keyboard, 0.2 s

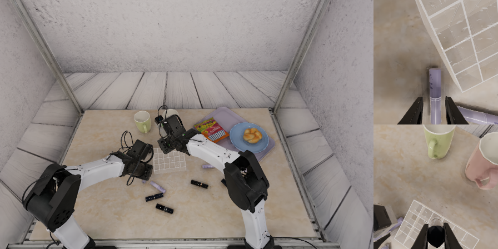R -98 744 546, -41 75 52, 79 1 61, 19. L -188 847 450, 13 93 34, 94 -1 -33, 27. Camera 884, 0 75 66, 100 0 0

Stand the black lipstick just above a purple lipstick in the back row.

R> a1 f2 x13 L> f6 k1 x1
